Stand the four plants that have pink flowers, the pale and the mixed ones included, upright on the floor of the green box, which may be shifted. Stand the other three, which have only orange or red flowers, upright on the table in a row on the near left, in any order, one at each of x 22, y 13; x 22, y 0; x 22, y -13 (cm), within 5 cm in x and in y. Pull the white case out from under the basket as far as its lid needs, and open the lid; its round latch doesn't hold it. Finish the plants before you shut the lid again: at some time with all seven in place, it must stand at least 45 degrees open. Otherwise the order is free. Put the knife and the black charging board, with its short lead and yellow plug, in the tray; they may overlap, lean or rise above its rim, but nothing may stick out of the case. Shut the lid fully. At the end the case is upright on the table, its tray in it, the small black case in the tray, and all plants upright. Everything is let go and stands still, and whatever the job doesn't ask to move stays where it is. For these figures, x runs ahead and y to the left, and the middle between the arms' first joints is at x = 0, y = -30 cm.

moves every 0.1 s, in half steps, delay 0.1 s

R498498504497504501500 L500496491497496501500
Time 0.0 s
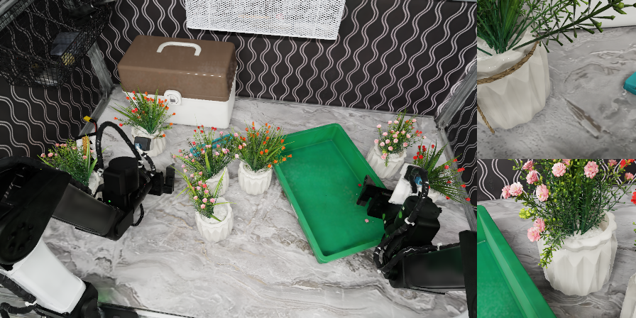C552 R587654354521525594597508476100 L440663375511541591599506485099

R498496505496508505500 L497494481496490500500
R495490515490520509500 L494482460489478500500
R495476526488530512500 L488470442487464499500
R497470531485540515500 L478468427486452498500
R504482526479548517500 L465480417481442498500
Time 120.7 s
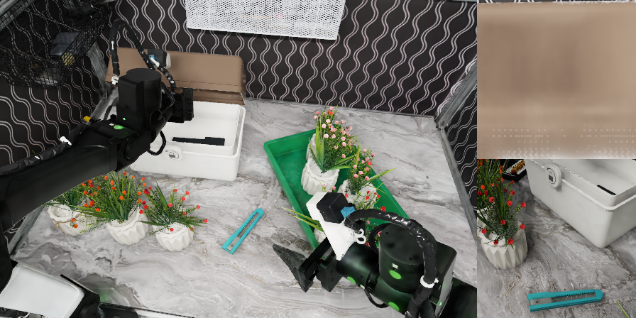C552 R520618307434537566571501571100 L458613393510532594599501489079

L512470567482504501500
L511474568485504500500
L512480571487504501500
L513484576488502501500
L512490571489502500500
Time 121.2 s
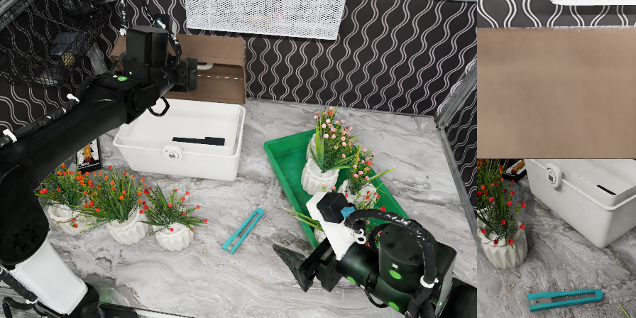C552 R520618307434537566571501571100 L460606406510541591599501489079

L511492564491502500500
L507496549493504501500
L505498539494502499500
L503500519
L501504507
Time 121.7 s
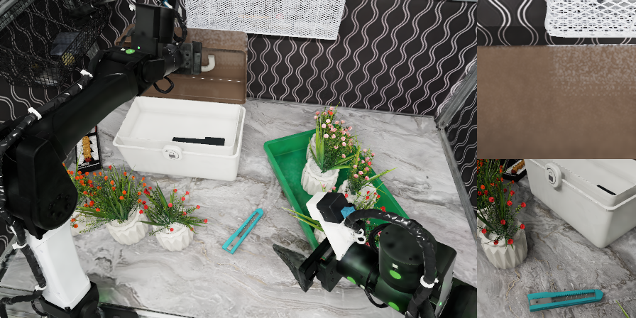C552 R520618307434537566571501571100 L462605416510545589599500488079

L499508488
L496514474
L496512470
L498488475506502496500
L503470479509502495500
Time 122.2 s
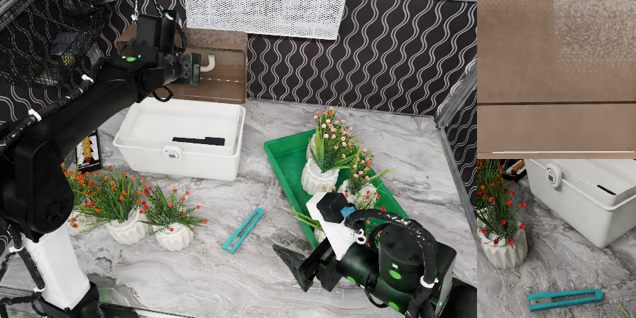C552 R520618307434537566571501571100 L460611412509550586599502488079

L503470477509502495500
L514484458499506497500
L521500442492510499500
L531512426485516500481
L532524418478518501481
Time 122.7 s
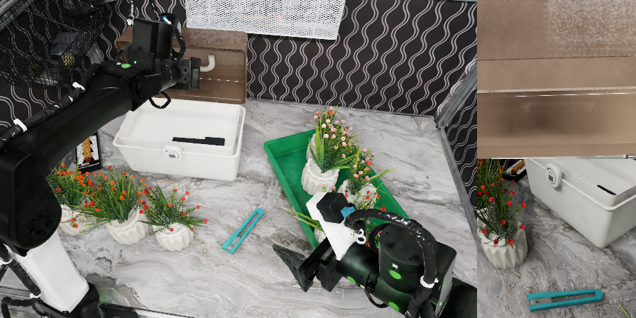C552 R520618307434537566571501571100 L462610405512550586599501486075

L535532415472520503490
L537540416469520506500
L539546412466520507500
L535550411465520509500
L534550408463522510500
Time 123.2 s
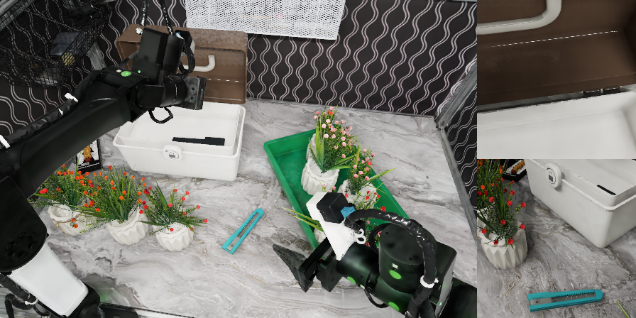C552 R520618307434537566571501571100 L469615391520562576596501474061

L531548409465522511500
L534546408465522511500
L534544408464522512500
L532544407464520512500
L531542409465520515500
